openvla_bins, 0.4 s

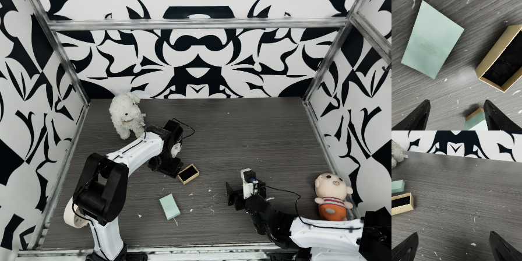R 160 188 837, -24 -51 83, 97 -20 16, 90. L -111 163 902, 0 59 81, 91 34 -24, 67. Camera 876, 1 -60 -80

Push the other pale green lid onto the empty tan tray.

128 128 128 128 128 128 255 126 108 145 130 156 166 191
